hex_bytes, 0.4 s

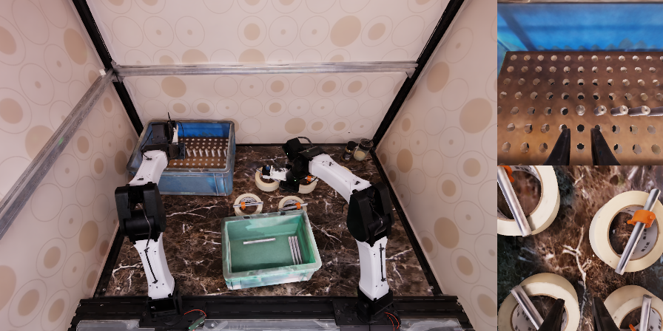R 136 788 548, -28 94 18, 22 -12 97, 25. L -297 728 695, 1 70 72, 100 0 -1, 22. Camera 886, 0 77 64, 100 0 0

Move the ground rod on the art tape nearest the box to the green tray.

9D76B38908157F26B6B5D800800800800800800C47
